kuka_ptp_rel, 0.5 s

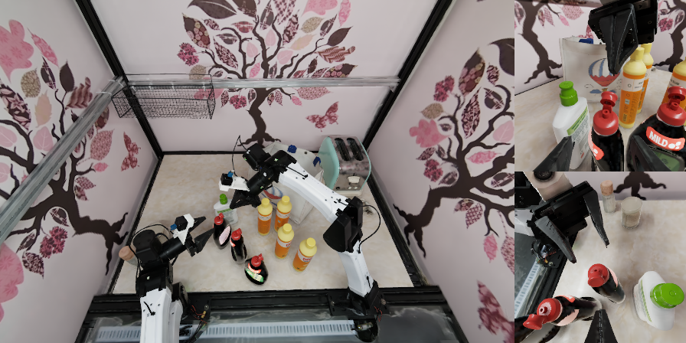R joints 44 125 129 -72 -47 -46, 263 119 236, -32 71 -63, 95 25 -19, 0. L joints 20 27 13 0 67 14, 211 211 199, 65 -76 -10, -76 -65 -2, 51. Camera -107 49 856, 64 -2 -76, -3 -100 0

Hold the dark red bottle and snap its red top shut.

R: PTP_REL {A1 0.06, A2 -0.09, A3 -0.02, A4 -0.05, A5 0.01, A6 0.09}
L: PTP_REL {A1 0.17, A2 0.00, A3 -0.05, A4 -0.09, A5 0.17, A6 0.13}
L: GRIP(52.2)
